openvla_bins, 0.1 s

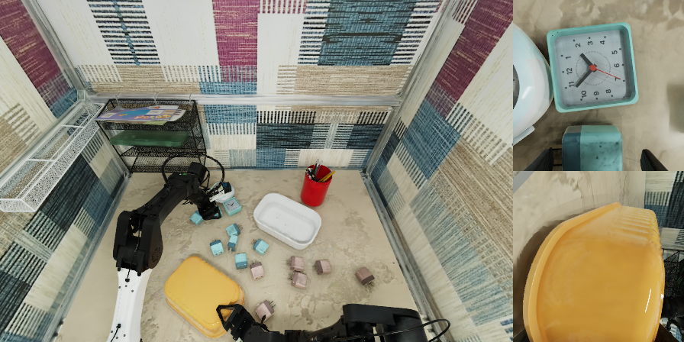R -87 419 683, -75 -8 66, -35 -79 -50, 76. L -165 157 955, 38 51 77, 42 64 -64, 67. Camera 840, 1 -69 -73

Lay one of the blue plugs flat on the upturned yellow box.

128 128 128 128 128 128 99 128 128 128 128 128 128 189
